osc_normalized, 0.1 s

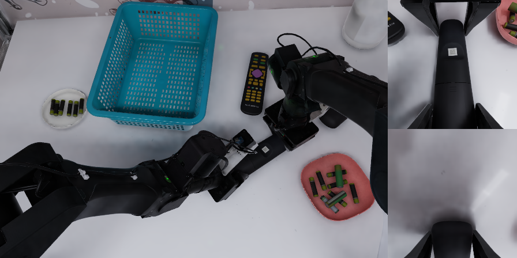R 366 -187 15, -1 0 -100, -83 -56 1, 47. L 290 -75 23, 42 -62 -67, -83 -56 1, 50. Camera 10 -15 724, 47 4 -88, 3 -100 -3

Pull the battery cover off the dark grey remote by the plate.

[0.000, 0.000, 0.000, 0.000, 0.000, 0.000, 0.99, 0.003, 0.006, -0.008, 0.003, -0.003, 0.003, 0.83]
